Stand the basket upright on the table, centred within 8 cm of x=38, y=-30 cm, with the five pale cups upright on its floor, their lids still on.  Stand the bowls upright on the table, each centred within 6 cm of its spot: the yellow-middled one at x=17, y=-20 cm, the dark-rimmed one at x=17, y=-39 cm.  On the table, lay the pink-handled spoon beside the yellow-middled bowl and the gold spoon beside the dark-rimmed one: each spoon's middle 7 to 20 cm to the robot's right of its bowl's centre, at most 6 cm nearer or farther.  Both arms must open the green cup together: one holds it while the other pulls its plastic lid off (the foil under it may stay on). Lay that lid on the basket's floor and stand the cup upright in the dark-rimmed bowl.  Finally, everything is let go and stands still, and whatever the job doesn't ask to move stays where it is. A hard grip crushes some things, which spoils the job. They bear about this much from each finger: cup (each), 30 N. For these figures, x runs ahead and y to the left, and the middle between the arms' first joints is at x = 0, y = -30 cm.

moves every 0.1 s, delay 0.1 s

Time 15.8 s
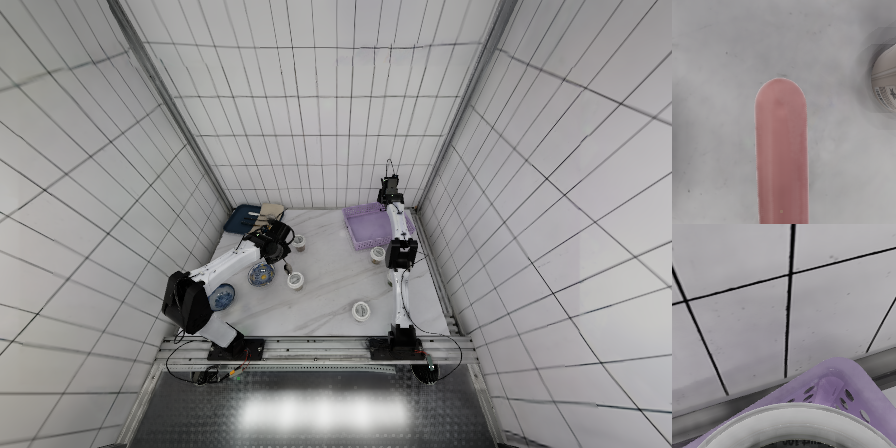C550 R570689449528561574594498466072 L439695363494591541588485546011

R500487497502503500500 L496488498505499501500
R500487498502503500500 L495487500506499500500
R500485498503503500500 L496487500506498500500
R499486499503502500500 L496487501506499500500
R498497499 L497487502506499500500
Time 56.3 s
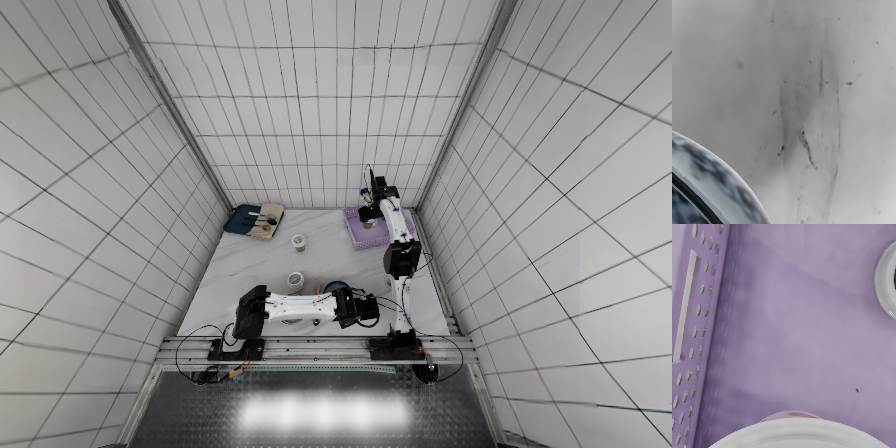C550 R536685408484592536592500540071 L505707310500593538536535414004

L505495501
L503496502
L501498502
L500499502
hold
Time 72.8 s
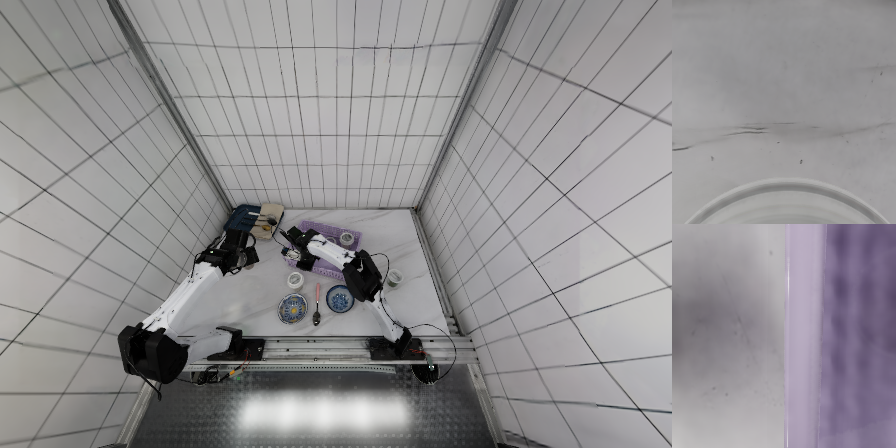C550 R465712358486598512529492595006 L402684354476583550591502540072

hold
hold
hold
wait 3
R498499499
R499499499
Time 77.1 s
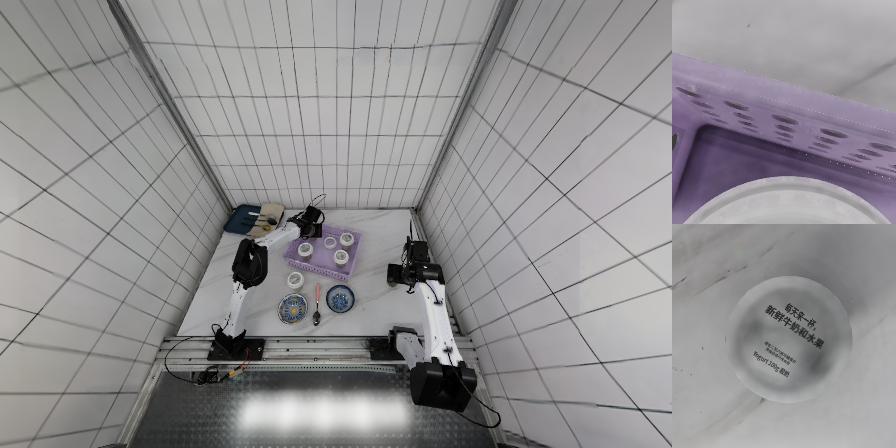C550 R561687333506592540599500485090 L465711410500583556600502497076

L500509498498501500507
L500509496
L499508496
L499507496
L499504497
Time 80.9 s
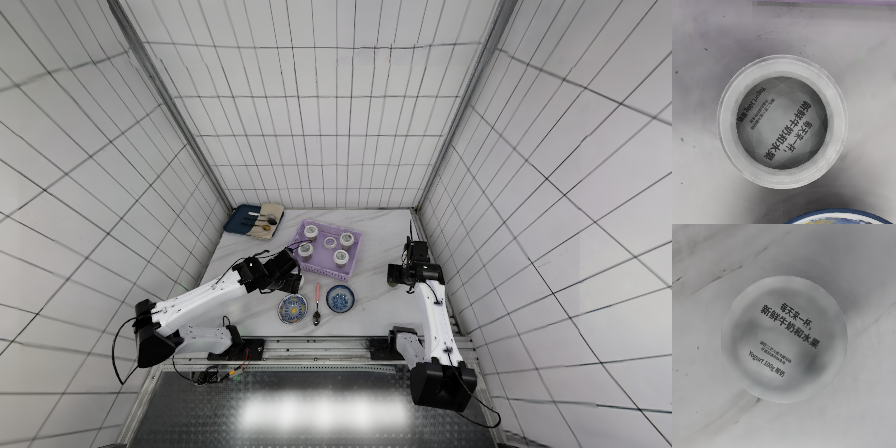C550 R562688333507592539599499484090 L450687330508592538597502475090

L498498501
hold
hold
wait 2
R500513507 L502515507
R501526513 L504530513
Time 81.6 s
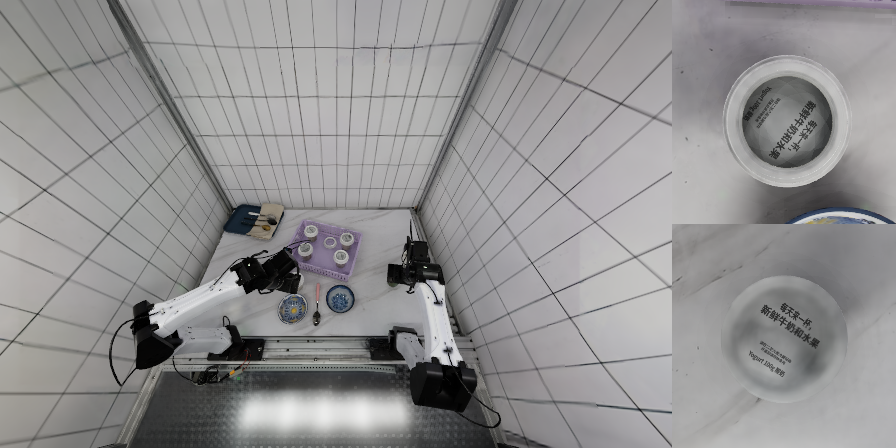C550 R562688333507592539599499484090 L450687330508592539597502475090

R502541522 L507542520
R503548530502499500500 L512546525502502498500
R503539531504499500500 L515535523503503497500
R503527529506499500500 L516523520503503496500
R503516528507500500500 L516513517503503495500
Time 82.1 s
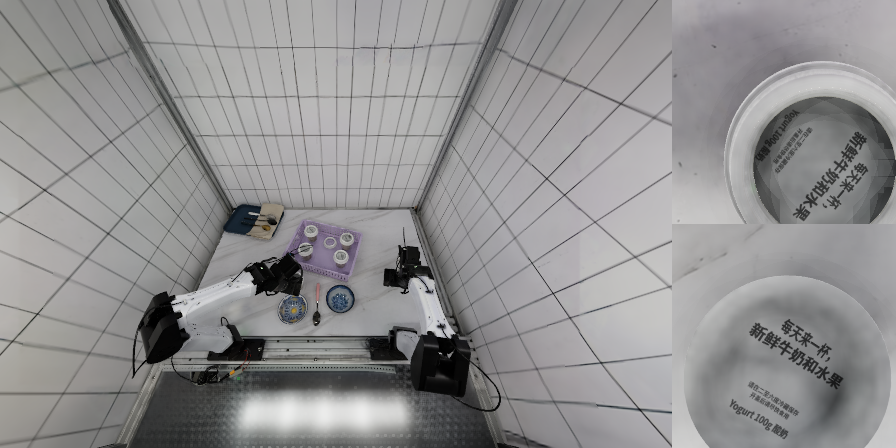C550 R562706337506594534599499485090 L448703335504593538597506477090

R503516525506500500500 L514513515502503495500
R503517520504500500500 L510517512500503497500
R503517517503500500500 L510518511500503498500
R502512515504500500500 L510518511500503498500
R502509513503500500500 L509518510500502498500
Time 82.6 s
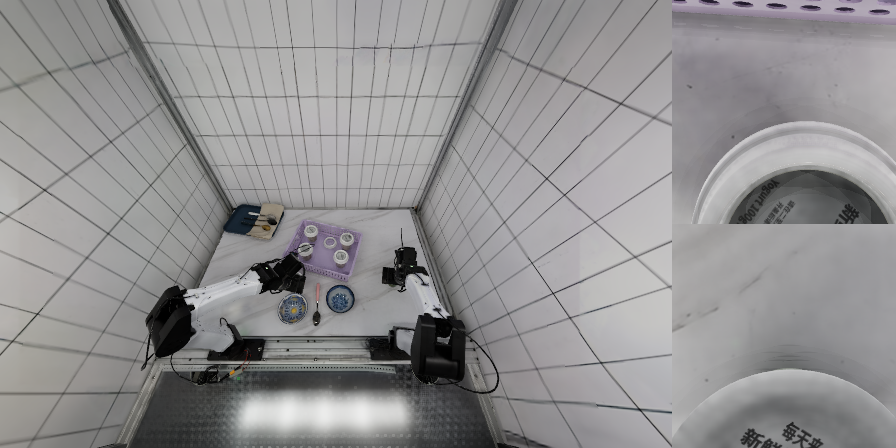C550 R563713343507593537599499485090 L451709339506592540597504476090

R502505509 L508515509500502497500
R502502507 L508513508500502497500
R501501504501500500495 L508508506500502498500
R501502503500500500495 L507505505500502498500
R501502502500500500491 L506504503499502498495
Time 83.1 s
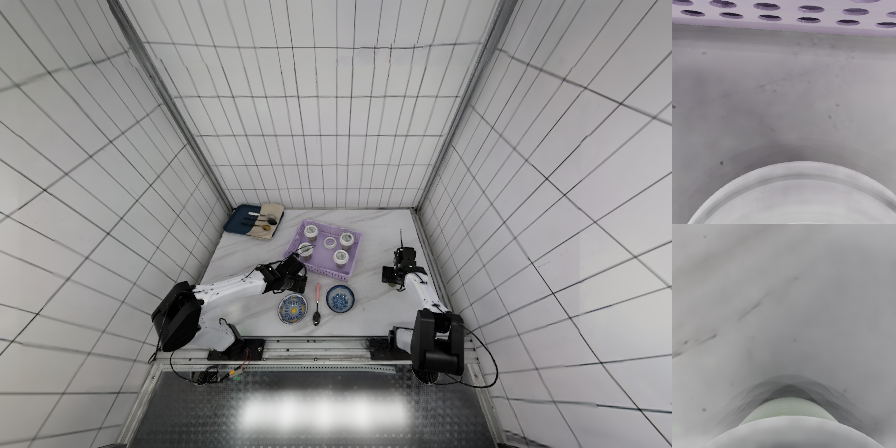C550 R563714345507592539599499485087 L451713341507591540597503477090

R501502502500500500491 L506504502499502498495
R501502501500500500491 L505504502499502499491
R501502501500500500491 L505504502499502499491
R501501500500500500491 L504503501499502499491
R500501500500500500491 L503501501499502499491
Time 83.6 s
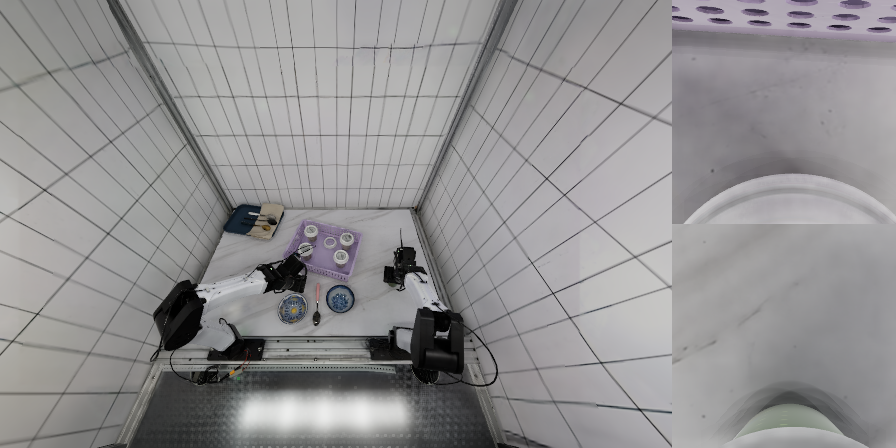C550 R563715346507592540599499485070 L452714342508591540597502475075

R500501500500500500491 L502500501500501499491
R500501499500500500491 L501500501500500500491
R500485499500500500491 L501500500500500500491
R500469499500500500495 L501500500500500500495
R491445494500499500495 L501483504500500500495
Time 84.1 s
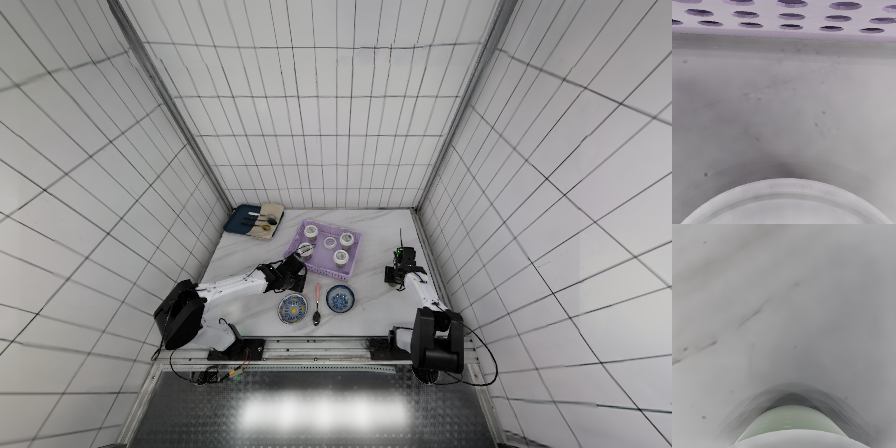C550 R563714345507592538599499485065 L453714342509592539597502475070

R483423493502499500495 L501467508500500500495
R468431483502487500506 L503440517500500500506
R459452470499476500500 L505420524
R447480454495467499500 L509422526501508501500
R436492449495462499500 L510436523499516503500
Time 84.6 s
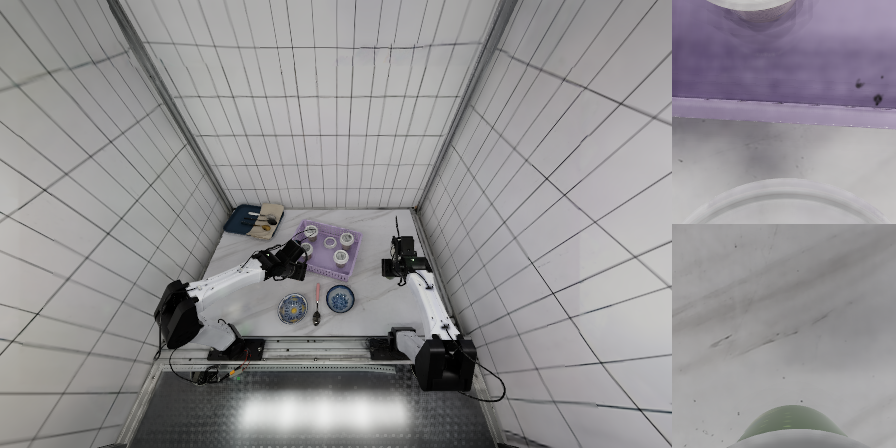C550 R551693341499591542600498505065 L457691351513589543597499474070

R428493449497459500500 L513463519496529506500
R429496449498460500500 L518478519495538506500
R432498450498462500500 L527488521497545504500
R434498453498464500500 L534492523499548502500
R447497462499472500500 L539492524500550500500
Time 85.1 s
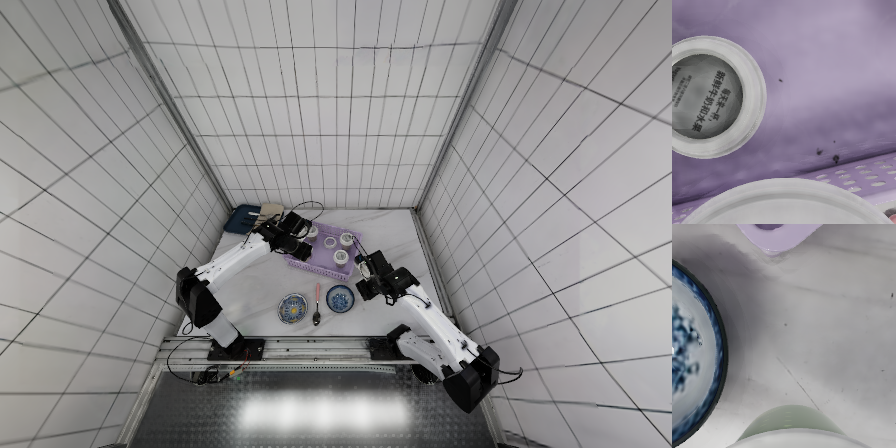C550 R524691323478592534581499558065 L464683363522592534582501443070

R458496472499479501500 L541492525500550499500
R477493487501491501500 L536492520501551499500
R488490497502498503500 L530493514500551498500
R493487503503501504500 L525499507499540499500
R495487505503502504500 L522504505498529499500
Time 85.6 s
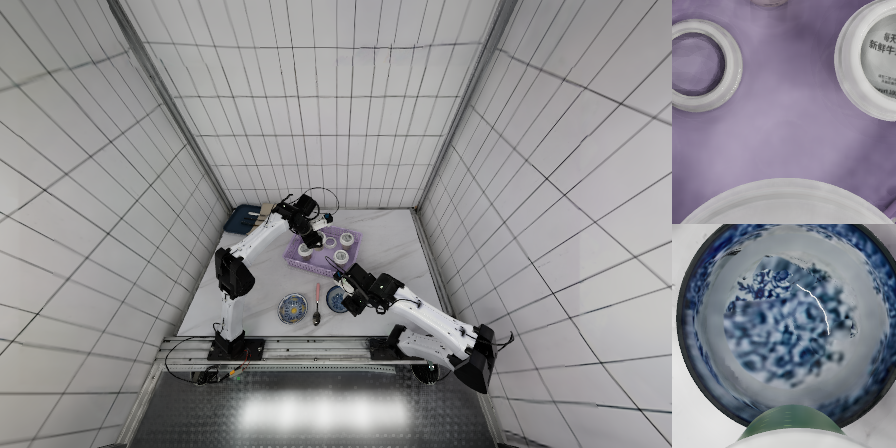C550 R513693313473593523564500577065 L479683378537591516534503406070

R495487505503502504500 L514504496497517499500
R495487505503502504500 L507500490497510499500
R496488504503502503500 L503494487497506499500
R497492503502501502500 L503490490499504498500
R499496501 L504489492499503497500
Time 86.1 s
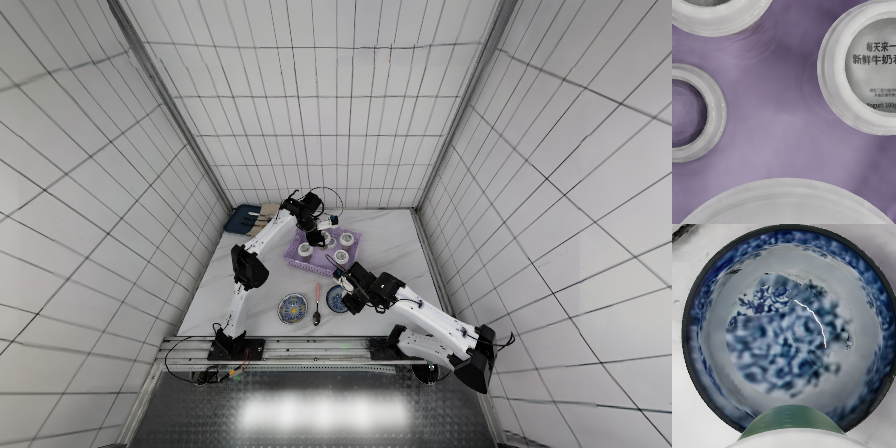C550 R511691314471592525565500576065 L481687379537592509521501402070

L505490493499502497500
L504490494499502497500
L503491496
L501495498
L500498499
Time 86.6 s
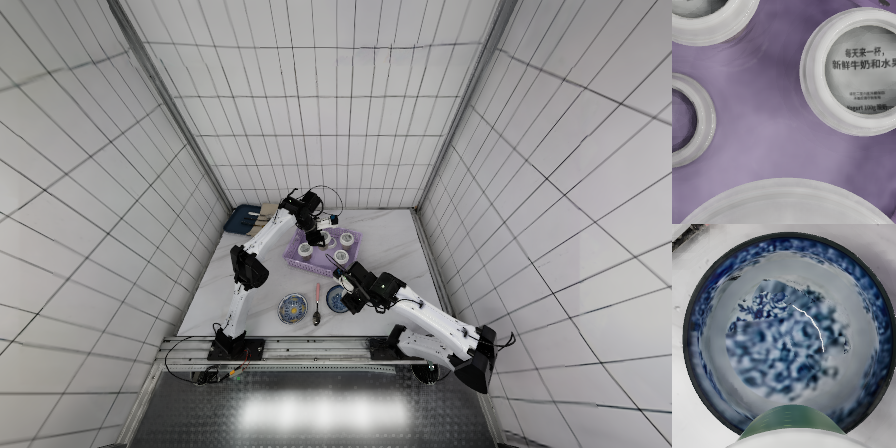C550 R511690314470592526565500576065 L482685378539592507519500402070

hold
hold
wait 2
R487506511 L500517500
R475513522 L500536500
R469530527 L500554500
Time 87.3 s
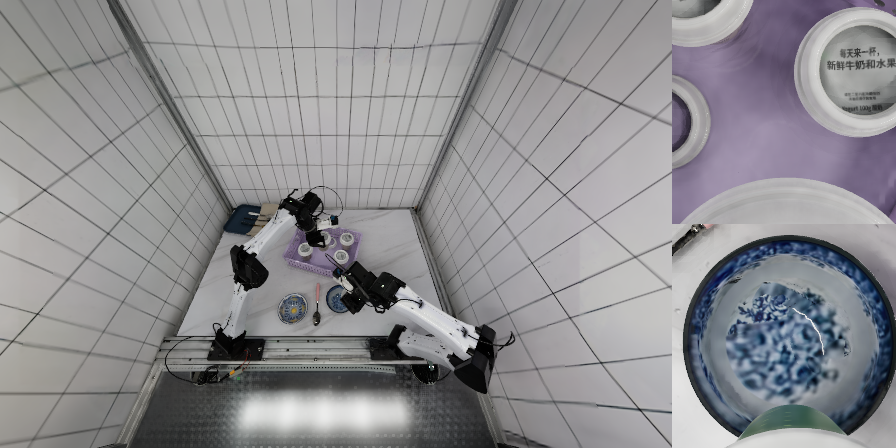C550 R509691316470592526565500576065 L481691376538592504519496402070

R470543527 L503555506505499498500
R481544518 L507539512508499496500
R490539510502500502500 L508524515510499494500
R495529506502501502500 L508509516510499494500
R497524505 L505507511508499496500
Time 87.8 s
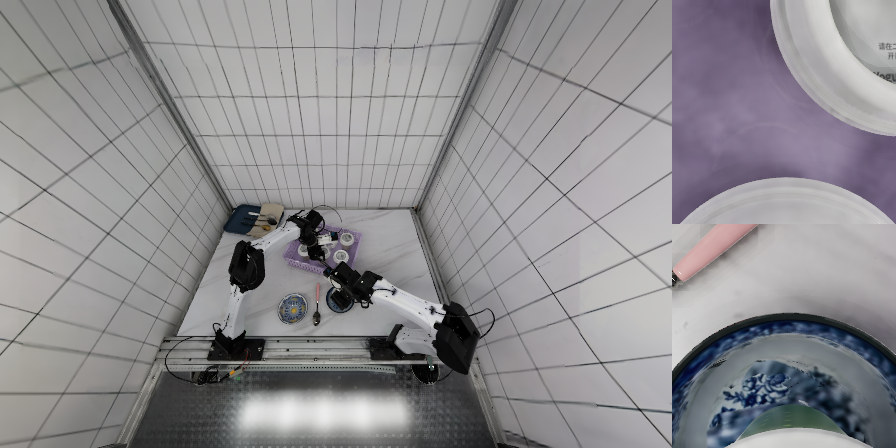C550 R502705322471592526565499576065 L481712375537593502519495402070

R499519503 L504502507506499497500
R500518501 L502502505505499498500
R502515500 L500502503503499499500
R503514499 L498502502
R504512498 L498502501
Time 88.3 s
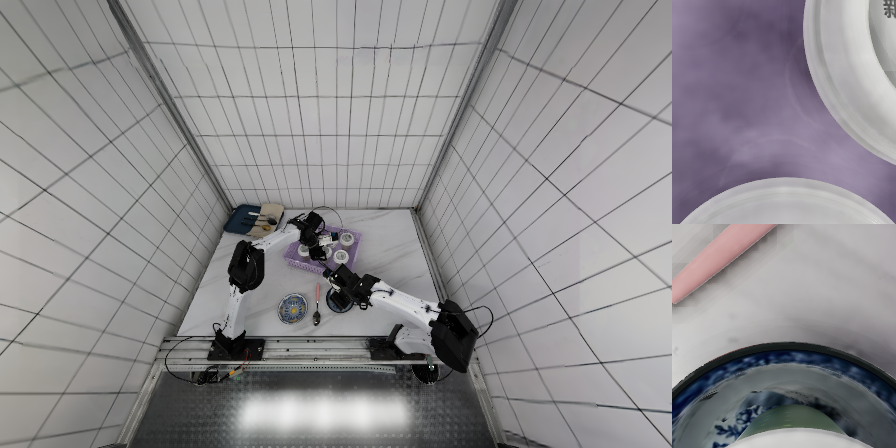C550 R500708323468591528565499576065 L483713377540591506519498402070

R505512497498500498500 L498501500
R505513497498500497522 L498501500501499501514
R506513497498500497522 L498502500501499501513
R505511497498500497514 L497501500501499501509
R505509497498500498500 L497501499
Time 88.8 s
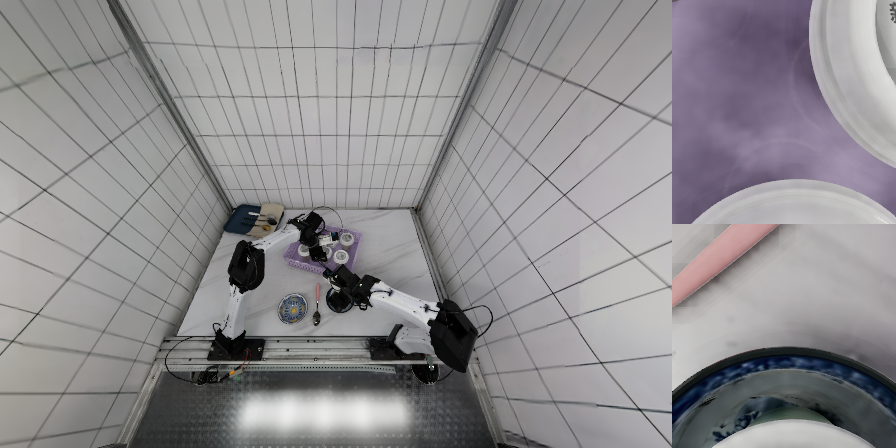C550 R501710323469591528565499576086 L483714377540591507519499402083

R505487498 L497482500
R504466500 L498463501
R519450505500507500500 L488439507
R534440510501513501500 L477421511
R563458514500524500500 L467435510499488499495
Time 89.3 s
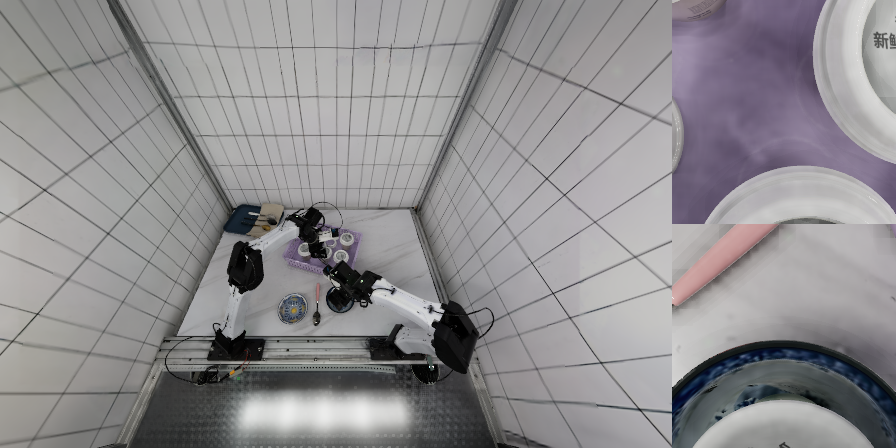C550 R503699326469590531569499572086 L483699380542590511519503402083

R582478515498532498500 L460460506495477499495
R592493515497536498500 L458489502490467499491
R593499515497537499500 L461500507490460498491
R591500514498536499500 L457503517493455497491
R586499515499533500500 L452500526496452495491
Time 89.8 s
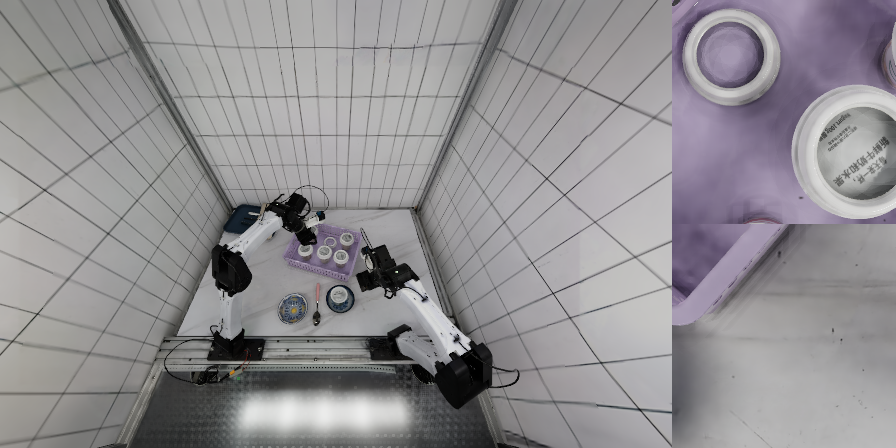C550 R534692336486589543595499532086 L469687382539590519548498412070

R582497516500531500500 L448496532499451494491
R580495519501531501500 L447496534500451494491
R579492525503531501500 L447497534500451495491
R579486531506531500500 L447499533500451495491
R568484530508526499500 L446500532500451495491
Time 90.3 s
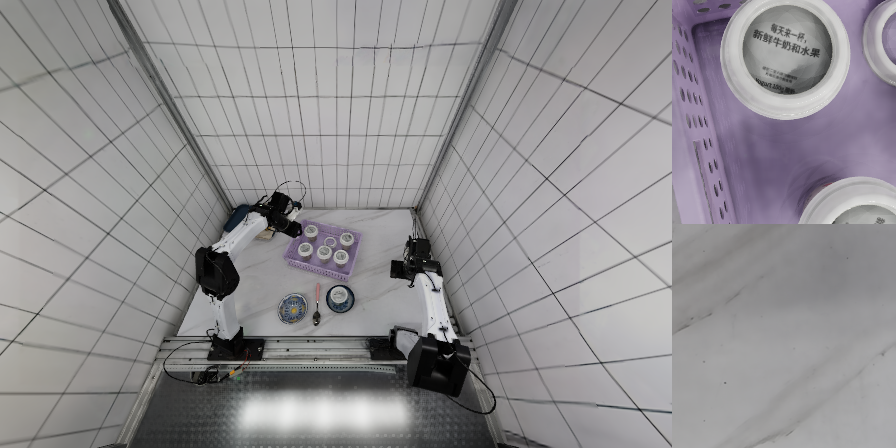C550 R570694342510591540598498480086 L449687392527589536588492453053

R557484527508523499500 L444500530500451495491
R534486518507514499500 L443499530502451495491
R518487511505508499500 L442500530504451496491
R507488506504504499500 L442500531505451497491
R505489504503502499500 L441501532506450498491
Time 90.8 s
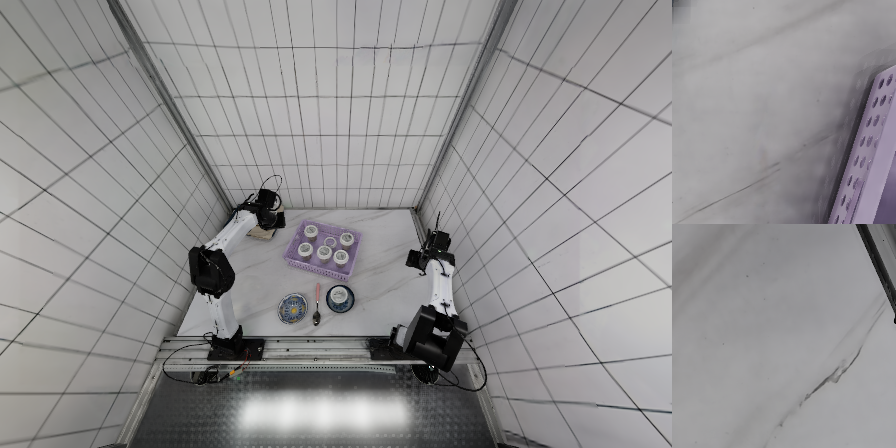C550 R586692349520589541591499458086 L427686402506588548598486514035

R504490504503502499500 L440503534506450498492
R504490504503502499500 L440507533505450499495
R503492503 L442512529504450499500
R502495501 L445514523502449499500
R501498500 L450517516501449499500
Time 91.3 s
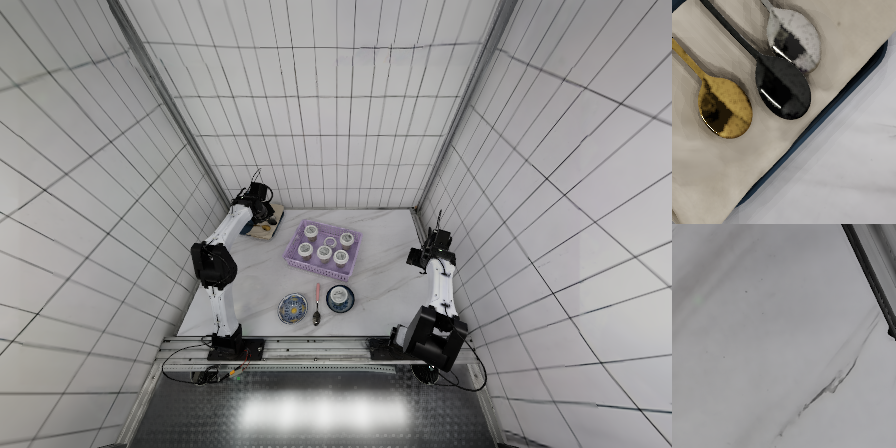C550 R587690350521588543590499457086 L408684415480583552574478564027

L454519511500449499500
L450529507499455500500
L445537506497461500500
L450550500494473502500
L459557498493483503500
